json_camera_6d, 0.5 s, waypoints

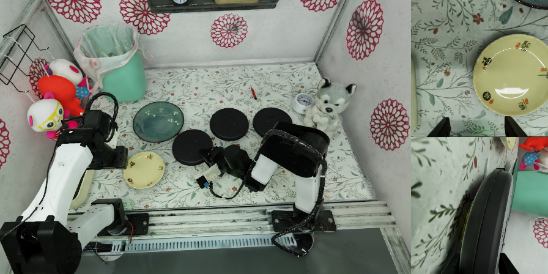R -4 70 913, -72 -23 65, -35 -70 -63, 35. L -295 87 807, 1 33 94, 100 -3 0, 54. Camera 832, -2 -55 -84
{"right": {"position": [-0.004, 0.070, 0.913], "rotation": [-0.601, 0.678, -0.422, -0.346, -0.698, -0.627], "gripper": 0.035}, "left": {"position": [-0.295, 0.087, 0.807], "rotation": [-0.028, -0.942, 0.334, 1.000, -0.030, -0.001], "gripper": 0.054}}

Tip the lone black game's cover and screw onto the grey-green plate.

{"right": {"position": [-0.008, 0.064, 0.905], "rotation": [-0.601, 0.679, -0.421, -0.318, -0.687, -0.654], "gripper": 0.000}, "left": {"position": [-0.295, 0.088, 0.807], "rotation": [-0.028, -0.942, 0.335, 1.000, -0.030, -0.001], "gripper": 0.055}}
